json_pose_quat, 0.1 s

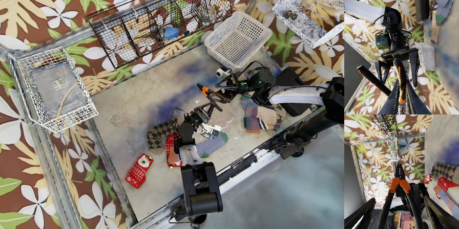R 361 -7 240, 28 96 9, -6 11 -99, 95. L 327 22 211, 22 -97 9, 31 -2 -95, 15. Camera 207 288 856, 25 -14 -96, -50 -87 0
{"right": {"position": [0.361, -0.007, 0.240], "rotation": [0.733, -0.664, 0.127, -0.072], "gripper": 0.095}, "left": {"position": [0.327, 0.022, 0.211], "rotation": [0.190, 0.027, 0.676, -0.712], "gripper": 0.015}}

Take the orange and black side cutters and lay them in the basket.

{"right": {"position": [0.374, 0.017, 0.241], "rotation": [0.732, -0.663, 0.136, -0.083]}, "left": {"gripper": 0.000}}
